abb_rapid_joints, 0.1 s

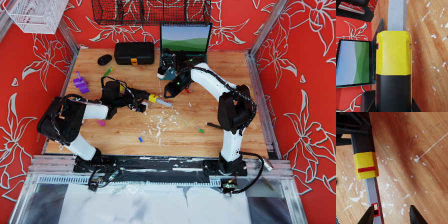R joints 31 112 94 -57 -24 -19, 332 -31 123, 0 48 -88, 79 -54 -30, 44. L joints -16 94 32 35 35 90, 346 99 86, 52 -76 -39, -45 14 -88, 33. Camera -154 -33 869, 46 0 -89, 2 -100 1
T_ROB_R: MoveAbsJ [30.7,111.6,94.2,-56.8,-24.2,-18.7], vmax, fine, tool0;
T_ROB_R: g_MoveTo 43.6;
T_ROB_L: MoveAbsJ [-16.0,94.1,31.5,34.5,35.3,89.8], vmax, fine, tool0;
T_ROB_L: g_MoveTo 33.0;

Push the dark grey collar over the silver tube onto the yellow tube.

T_ROB_R: MoveAbsJ [27.3,101.9,83.6,-53.5,-16.6,-8.2], vmax, fine, tool0;
T_ROB_R: g_MoveTo 43.8;
T_ROB_L: MoveAbsJ [-16.0,93.9,31.9,34.0,33.8,89.6], vmax, fine, tool0;
T_ROB_L: g_MoveTo 20.7;
